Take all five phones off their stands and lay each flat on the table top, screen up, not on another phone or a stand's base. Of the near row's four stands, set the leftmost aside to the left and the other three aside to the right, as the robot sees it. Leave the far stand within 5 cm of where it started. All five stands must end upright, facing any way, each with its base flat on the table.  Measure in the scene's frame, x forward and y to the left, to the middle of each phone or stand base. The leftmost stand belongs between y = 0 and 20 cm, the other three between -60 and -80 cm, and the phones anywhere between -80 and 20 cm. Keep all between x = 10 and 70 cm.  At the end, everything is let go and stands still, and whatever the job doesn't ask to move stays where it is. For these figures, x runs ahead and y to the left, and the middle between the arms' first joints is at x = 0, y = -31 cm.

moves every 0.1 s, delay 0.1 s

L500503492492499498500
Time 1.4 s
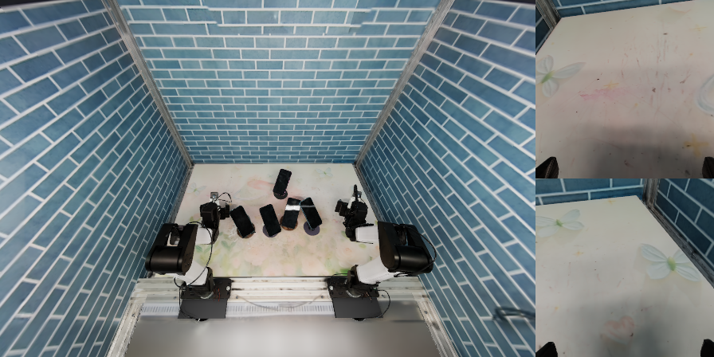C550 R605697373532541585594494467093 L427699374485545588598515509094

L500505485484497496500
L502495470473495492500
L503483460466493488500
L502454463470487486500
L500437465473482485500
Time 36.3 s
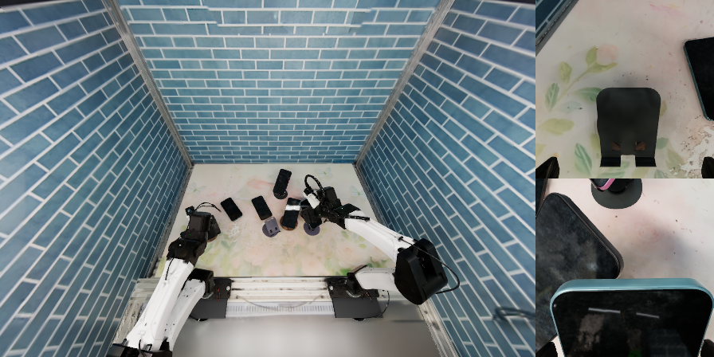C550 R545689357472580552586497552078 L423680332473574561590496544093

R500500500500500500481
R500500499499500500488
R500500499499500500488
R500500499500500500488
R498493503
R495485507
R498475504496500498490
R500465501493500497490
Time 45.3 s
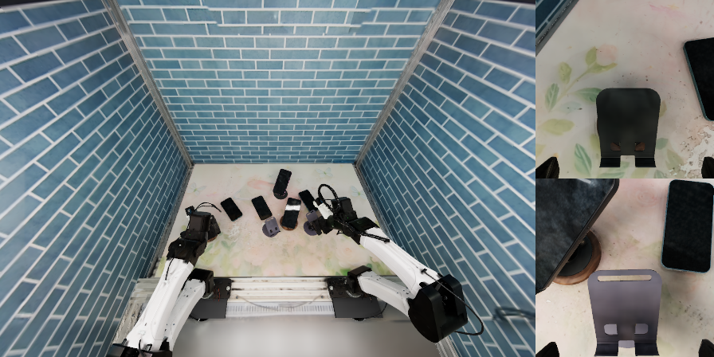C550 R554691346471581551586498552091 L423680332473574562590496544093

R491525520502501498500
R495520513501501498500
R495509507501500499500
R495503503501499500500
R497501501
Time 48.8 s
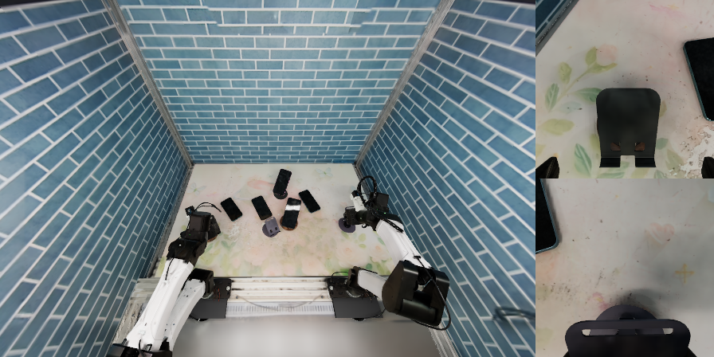C550 R603691351500584554600498503058 L423680332473574562590496544093

R565490523511517497490
R540501517508511498490
R521510513506506499490
R507511508504503500490
R502514503502502501490
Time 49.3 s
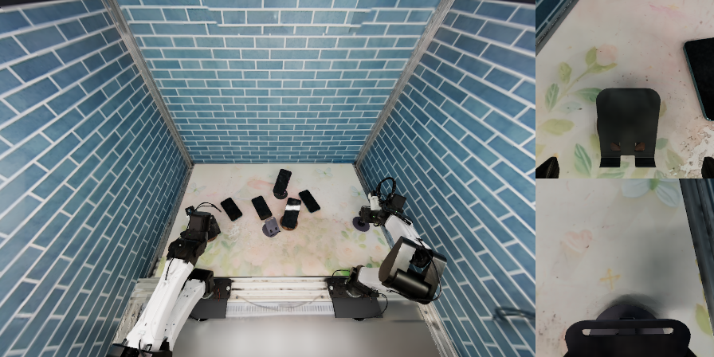C550 R619697353510583556599497487058 L423680332473574562590496544093

R501505504
R503498506504501499490
R502498504
R501498503
R501498502
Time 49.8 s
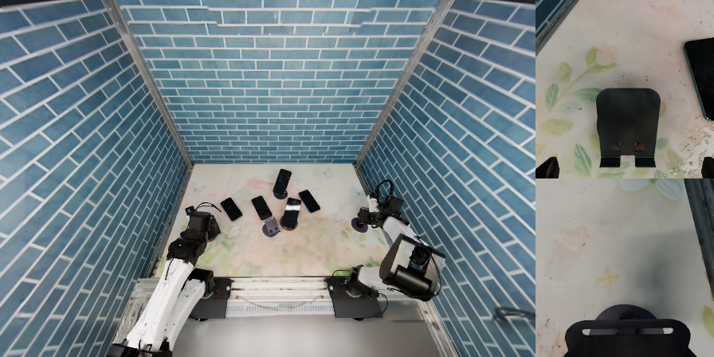C550 R619699354510582557599498486058 L423680332473574562590496544093

R501498502
R501498502
R500498502
R500498502
R500498501
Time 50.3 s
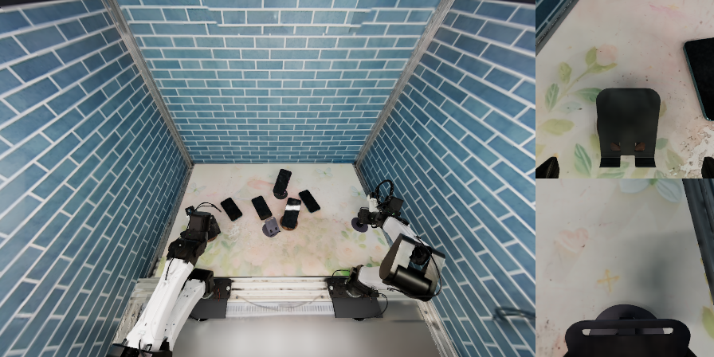C550 R619699354511581557599498485058 L423680332473574562590496544093

R500498501
hold
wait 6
R501499501500499500527
R501499501500500500527
R500499501500499500519
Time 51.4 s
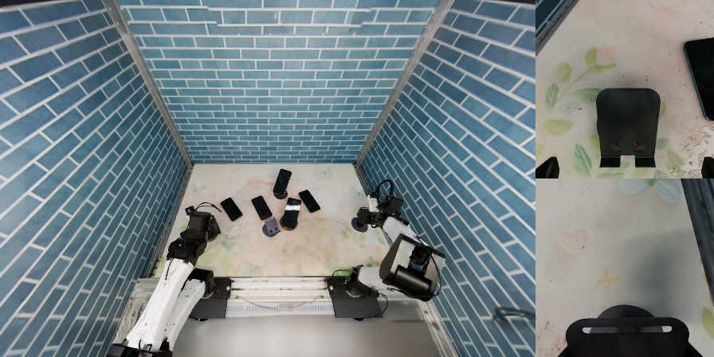C550 R619698354511581558599497485083 L423680332473574562590496544093

hold
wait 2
R494492492498498502500
R489483484497496503500
R489475476496501502500
R490471471496507502500
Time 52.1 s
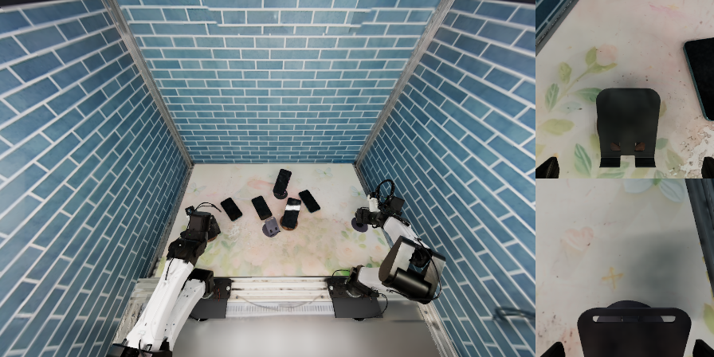C550 R618694352509581558599499486083 L423680332473574562590496544093

R478483470495516502500
R468497470492523502500
R449503474493522502506
R440507474494521502506
R435504479496519501506
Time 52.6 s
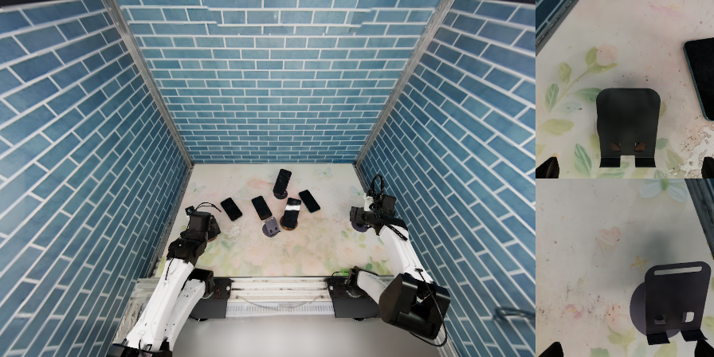C550 R599685347514581557597499477089 L423680332473574562590496544093

R434499486498518500500
R436499490498517499500
R437494495499517498500
R438492499501517497500
R439494500501516496500
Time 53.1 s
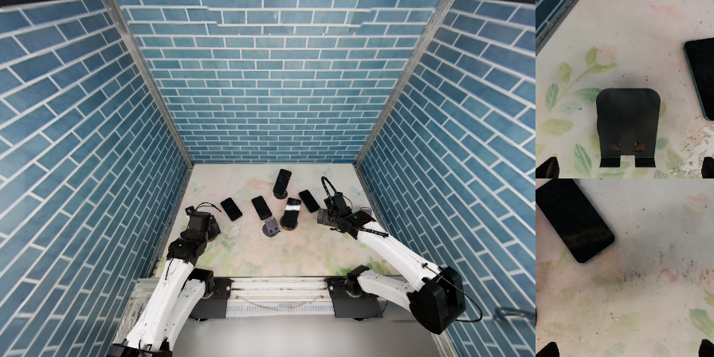C550 R561684345512584553597501477091 L423680332473574562590496544093

R439495502501515496500
R439495503501513495500
R443493505502510495500
R448493506503508495500
R467494505503506494500
